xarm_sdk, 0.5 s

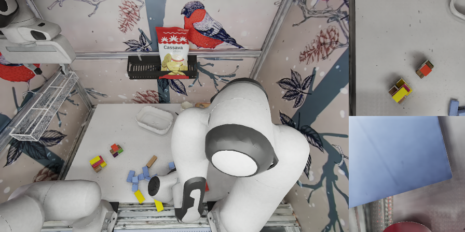R 67 -129 31, 3 -53 -85, 100 4 0, 29. L 339 353 578, -3 0 -100, -1 -100 0, 78. Camera -120 -58 881, 65 0 -76, -1 -100 0
right.set_servo_cartesian([67.3, -128.7, 30.9, 179.7, 31.8, 92.3])
right.set_gripper_position(315)
left.set_servo_cartesian([339.3, 352.7, 578.2, -179.9, 1.5, -0.8])
left.set_gripper_position(849)

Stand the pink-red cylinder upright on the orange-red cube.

right.set_servo_cartesian([76.0, -116.2, 93.1, 179.9, 32.0, 92.5])
right.set_gripper_position(246)
left.set_servo_cartesian([339.1, 352.7, 578.2, -179.9, 1.5, -0.8])
